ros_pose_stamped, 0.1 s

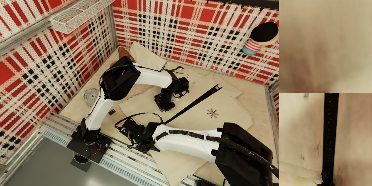R 96 75 34, 31 20 -93, -49 -81 -33, 9. L 296 34 22, -2 2 -100, -59 -81 0, 7. Camera -116 -7 700, 55 24 -80, 40 -92 0
right_pose: {position: {x: 0.0960, y: 0.0745, z: 0.0336}, orientation: {x: -0.942, y: 0.278, z: -0.122, w: 0.140}}
right_gripper: {position: 0.0087}
left_pose: {position: {x: 0.2963, y: 0.0336, z: 0.0223}, orientation: {x: -0.951, y: 0.309, z: 0.014, w: 0.006}}
left_gripper: {position: 0.0067}

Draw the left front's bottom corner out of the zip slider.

right_pose: {position: {x: 0.0963, y: 0.0744, z: 0.0351}, orientation: {x: -0.941, y: 0.281, z: -0.123, w: 0.141}}
right_gripper: {position: 0.0000}
left_pose: {position: {x: 0.2960, y: 0.0324, z: 0.0254}, orientation: {x: -0.956, y: 0.292, z: 0.011, w: 0.002}}
left_gripper: {position: 0.0276}
